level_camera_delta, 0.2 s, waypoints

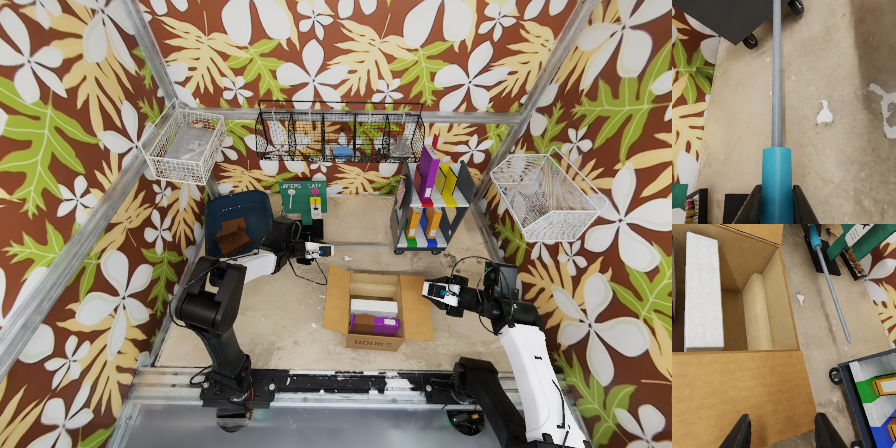R 262 700 340, -64 58 51, 23 -49 84, 37. L -39 777 534, 73 51 45, 1 65 -76, 17. Camera 880, 1 77 63, 100 -1 0

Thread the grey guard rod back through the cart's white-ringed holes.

R517480515535490504501 L514470528519501496483
